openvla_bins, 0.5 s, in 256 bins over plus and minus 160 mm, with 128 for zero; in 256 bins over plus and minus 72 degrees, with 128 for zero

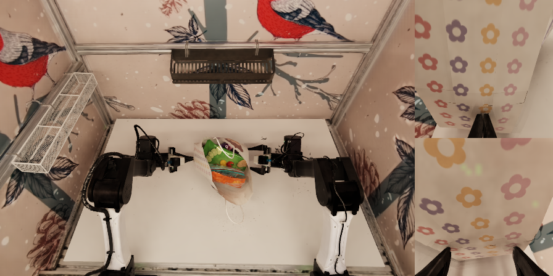R 169 86 996, -94 -4 35, 5 -100 4, 72. L -70 85 993, 97 -3 24, 3 100 1, 3. Camera 909, -2 -64 -77

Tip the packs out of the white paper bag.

129 125 127 141 126 127 199 129 126 127 138 129 128 10
